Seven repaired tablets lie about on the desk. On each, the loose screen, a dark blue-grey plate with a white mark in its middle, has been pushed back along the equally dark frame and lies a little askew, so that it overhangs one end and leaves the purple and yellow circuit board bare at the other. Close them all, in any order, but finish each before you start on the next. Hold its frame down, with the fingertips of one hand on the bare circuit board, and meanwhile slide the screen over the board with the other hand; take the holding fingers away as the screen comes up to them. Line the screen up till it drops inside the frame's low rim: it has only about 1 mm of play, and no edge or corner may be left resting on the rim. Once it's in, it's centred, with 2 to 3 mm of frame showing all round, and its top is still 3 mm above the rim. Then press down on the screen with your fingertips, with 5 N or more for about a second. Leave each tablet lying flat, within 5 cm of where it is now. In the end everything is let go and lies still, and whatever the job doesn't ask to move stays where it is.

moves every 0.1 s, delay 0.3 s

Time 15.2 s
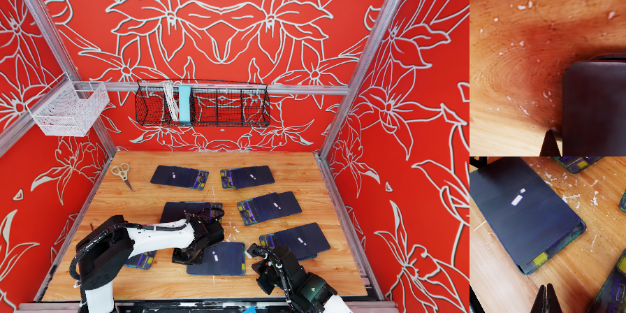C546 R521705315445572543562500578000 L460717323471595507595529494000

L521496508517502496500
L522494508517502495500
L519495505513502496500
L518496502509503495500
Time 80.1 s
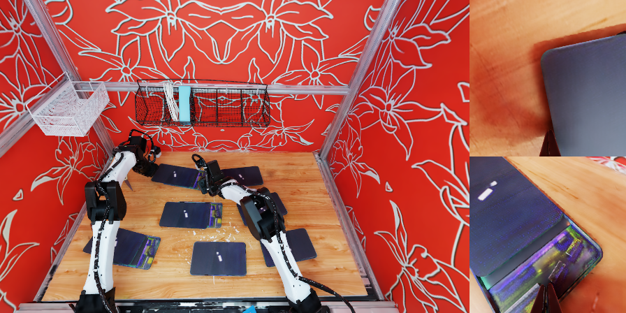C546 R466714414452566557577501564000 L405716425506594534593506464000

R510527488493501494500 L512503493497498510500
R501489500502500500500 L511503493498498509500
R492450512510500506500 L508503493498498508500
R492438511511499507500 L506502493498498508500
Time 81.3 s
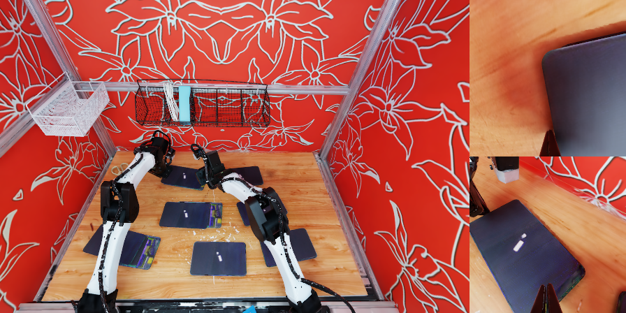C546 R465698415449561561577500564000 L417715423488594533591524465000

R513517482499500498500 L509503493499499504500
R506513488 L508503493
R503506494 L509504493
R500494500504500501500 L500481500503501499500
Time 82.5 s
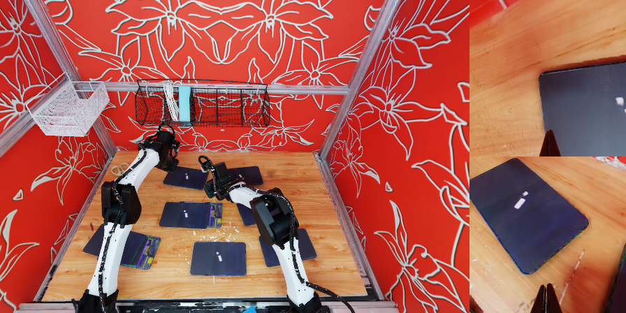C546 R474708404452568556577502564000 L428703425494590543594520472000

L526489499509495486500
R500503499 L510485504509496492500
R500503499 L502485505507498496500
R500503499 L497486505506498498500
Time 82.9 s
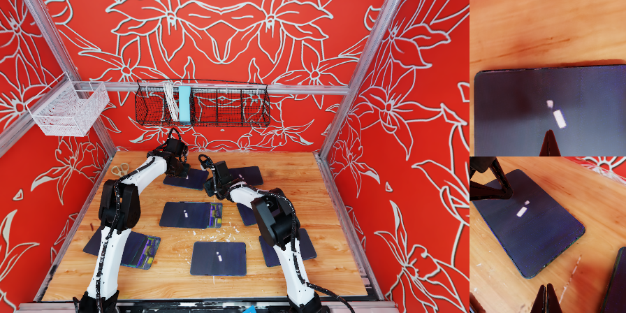C546 R474705405451565558577501564000 L446708420511588547598499479000

R501503499 L496487503505499499500
R500503499 L493503494498499501500
R500503499 L491517485492499503500
R500502499 L491529482489499504500
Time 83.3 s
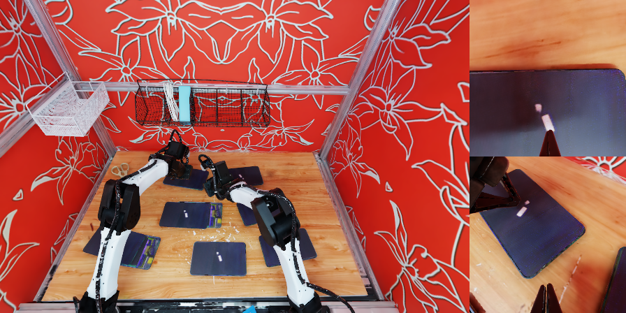C546 R474705405451565558577501564000 L447709420513586549598497480000

R501502499 L491542479487498505500
R501502499 L490553474484499505500
R500502499 L489562469481499506500
R500500500 L500500500500500500500
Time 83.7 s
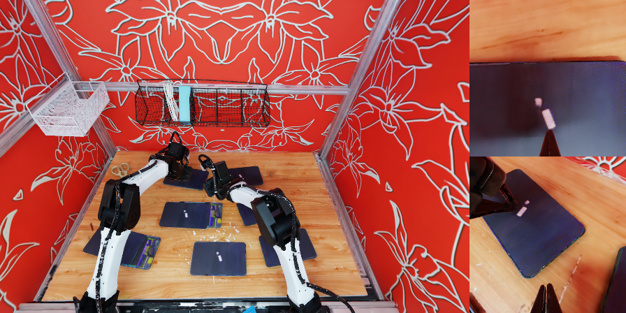C546 R474705405451565558577501564000 L446711418512588545598497480000

hold
hold
L500502499
L499502499
L500502499
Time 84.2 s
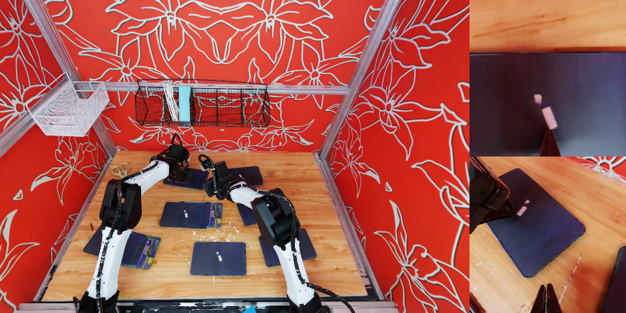C546 R474705405451566557577501564000 L446714417511590543598497481000

R499498501 L500502499
R499498501 L500502499
R499497502 L499502499
R499497502 L499502499
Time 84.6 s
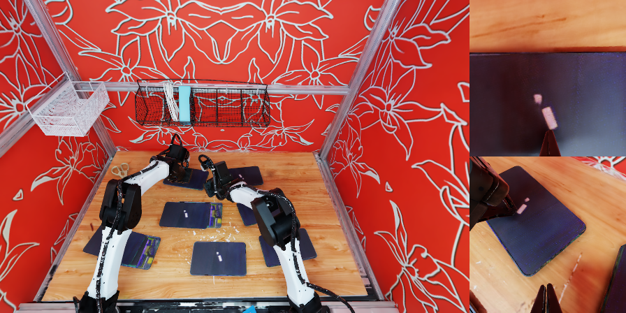C546 R474705405451566557577501564000 L446714417511590543598497481000

R499497502 L489501509503499503500
R499497502 L477500519507497506500
R499499501 L477506510502498507500
L480513499497498507500
L487521490493499506500
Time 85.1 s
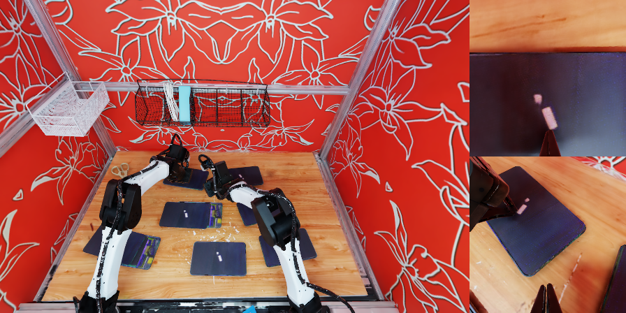C546 R474705405451566557577501564000 L446714417511589544598497481000

L494527485491499505500
L492541477486499506500
L488555469482499507500
L485568461477499508500
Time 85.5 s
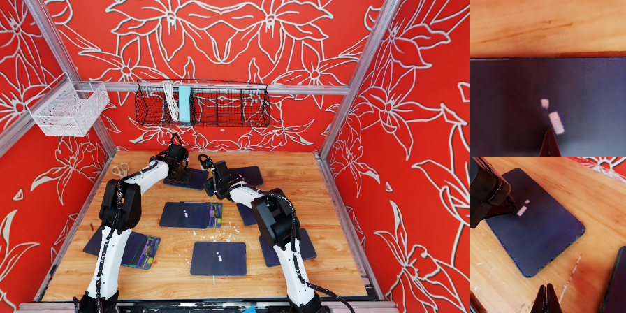C546 R474705405451566557577501564000 L445714419510589545598499481000

L483582453473499509500
L484581454474499509500
L484579456475499508500
L484579456475499508500
L484579456475499508500
L484579456475499508500
L484579456475499508500
L484579458476499508500
L485578460477499508500
L493515491496499503500
L501451523516498499500
L500444516513498499500
L499436510511498500500
L496462497504499500500
L494493483497500501500
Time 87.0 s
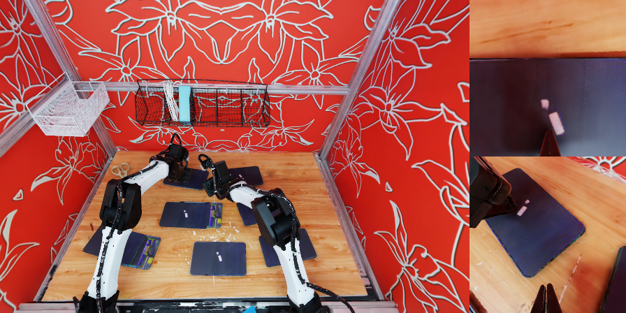C546 R474704405451566557577501564000 L445713419510589546598499481000

L493504483496500502500
L494507487496500502500
L497494497
L498489501
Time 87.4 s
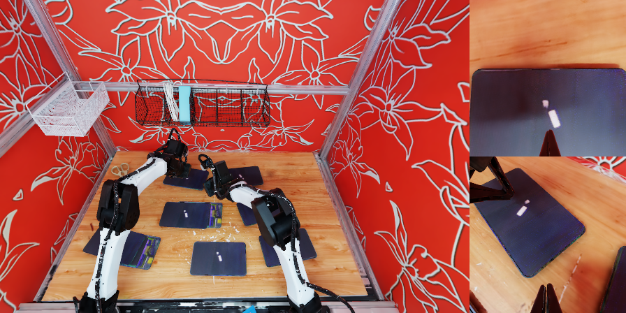C546 R474704405451566557577501564000 L445708419510588547598499482000

L498489501
L498489501
L498490501
L498490501
L499490501
L499490501
L499492501
L499496501
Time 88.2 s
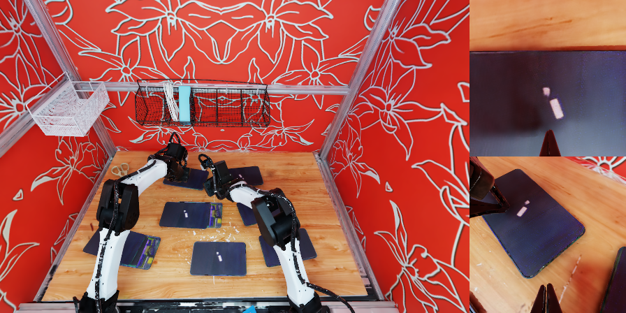C546 R474704405451566557577501564000 L444710416509589544598499482000

hold
L499502500
L499502500
L499502500
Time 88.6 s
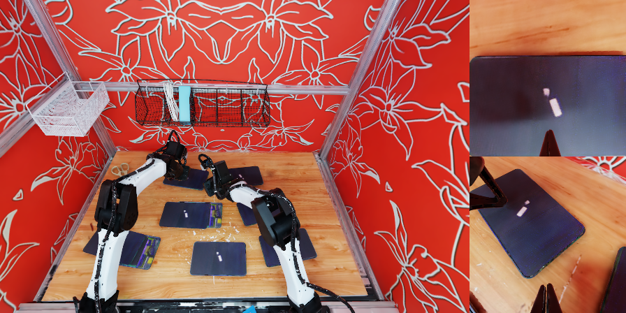C546 R474704405451566557577501564000 L444708417509589546598499482000

L499502500
L499502500
L499502500
L499502500
L499502500
L500502500
R498480500505499503500 L501486495501499499500
R497460499509498505500 L503469491502498498500
R497463488509496505500 L503471483500497499540
R498465478508495504500 L505477477498496500540
R501472470507494503500 L507492465492495501540
R503479465505494503500 L508506455486495501540
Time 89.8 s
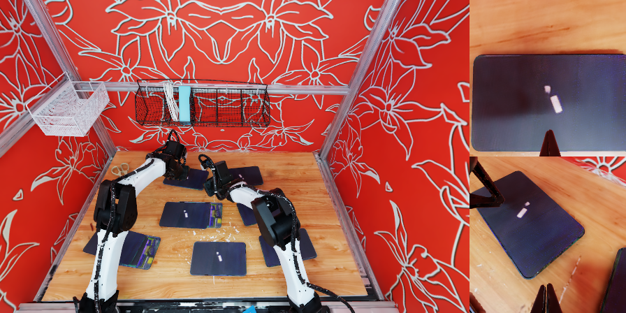C546 R474703405450564558577501564000 L444705416509588546598500482007

R506484462503494502500 L509512440481493502540
R508485462503495502500 L509510429478492502530
R508483463503495502500 L515505412474491500514
R507484463503495502500 L522503401470491497506
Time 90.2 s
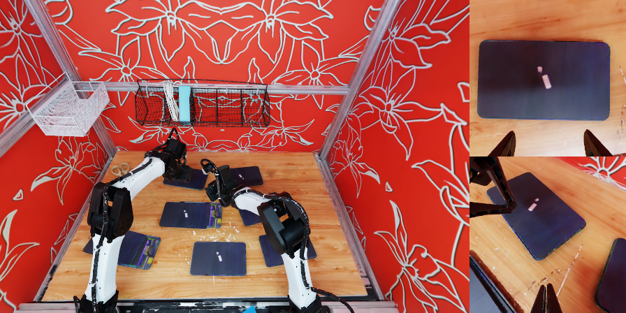C546 R477701396449563559575499566000 L446700407507591541599500485073

R507485463503495502500 L524503388466490498500
R508488463502495502500 L525506380463489499500
R506488469502495503500 L521508394468491501500
R504487475503496503500 L518508413474493501500
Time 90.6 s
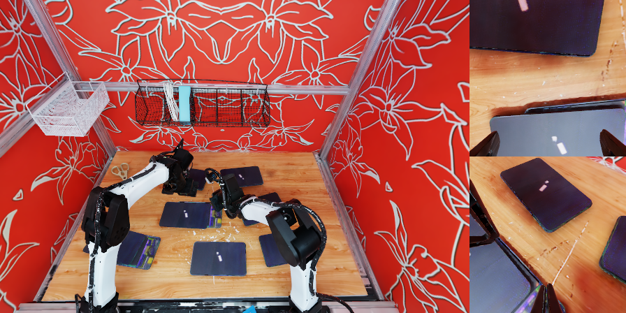C546 R482701384448564557573499568000 L452701383505598520599497490095

R500507483501496501500 L513523447482494501500
R498529487498496499500 L511538472488495501500
R497534491497497499500 L505542485491496501500
R497534492497497499500 L503541489492497502500
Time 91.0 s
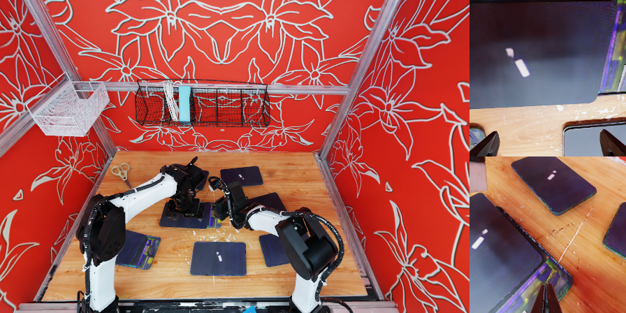C546 R486701376447564556572499570000 L461702355505600496600495494095

R502527494496500499500 L495536488491498504500
R506519497497502499500 L489529487491499506500
R505512498497502499500 L489522487491499506500
R504509498497502499500 L491518488492499505500
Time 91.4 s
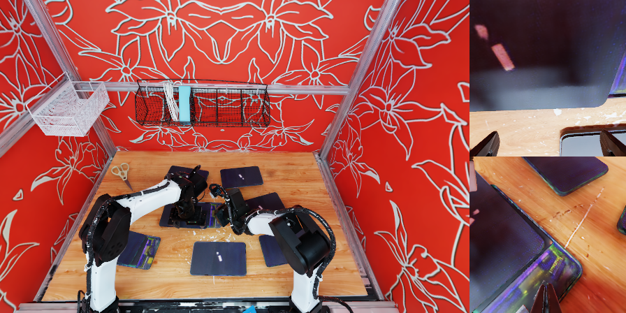C546 R487711373448567553571499570000 L462710352504600492600495497095

R503507497 L493517488492499504500
R502507497 L494516488492500504500
R502507497 L494516488492500504500
R502507497 L494516488492500504500
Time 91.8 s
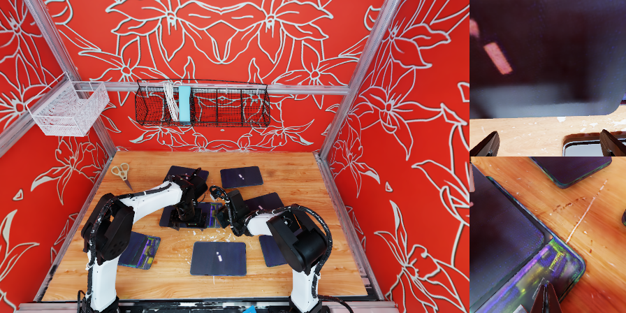C546 R487712373449567553572499570000 L461712351504599490600496497095

R503506497 L494514489493499504500
R502505497 L495508491495499503500
R502504497 L497502494497500502500
R501503498 L499499497
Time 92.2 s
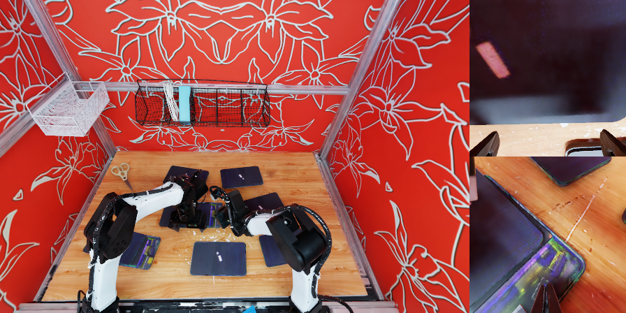C546 R487713373449568553572500569000 L461715350502599488600498497095

R501502499 L499499498
hold
hold
hold
